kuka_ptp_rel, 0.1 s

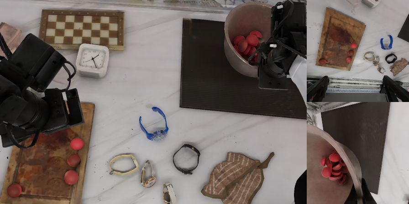R joints -4 101 87 -55 12 91, 404 -357 164, 34 -22 -92, -93 8 -36, 8. L joints -35 85 89 -79 2 -51, 244 126 234, 19 -16 -97, 25 -95 20, 101. Camera -4 -7 863, 42 -9 -90, -4 -100 8

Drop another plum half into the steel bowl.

R: PTP_REL {A1 -1.01, A2 2.62, A3 0.17, A4 3.13, A5 0.32, A6 0.44}
R: GRIP(0.0)
L: PTP_REL {A1 0.01, A2 0.06, A3 0.00, A4 0.00, A5 0.00, A6 0.00}
L: GRIP(101.7)
